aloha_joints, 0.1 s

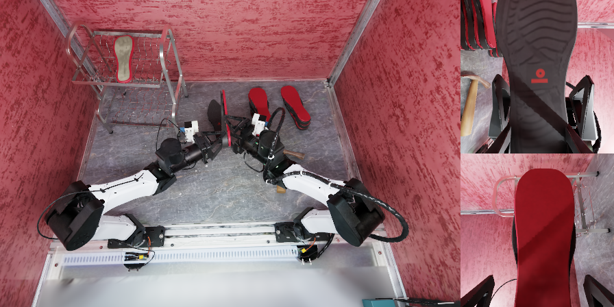R joints 37 75 33 39 -9 91, 317 -38 252, 70 72 -3, -3 -2 -100, 95. L joints -44 77 34 42 17 -90, 271 -17 249, 50 -86 -3, 3 -2 100, 49. Camera -148 -24 955, 46 -2 -89, -4 -100 1
[-0.771, 1.347, 0.597, 0.726, 0.289, -1.578, 0.52, 0.641, 1.301, 0.578, 0.688, -0.165, 1.595, 1.00]

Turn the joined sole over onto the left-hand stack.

[-0.771, 1.347, 0.597, 0.726, 0.289, -1.578, 0.36, 0.641, 1.302, 0.578, 0.691, -0.165, 1.596, 1.00]
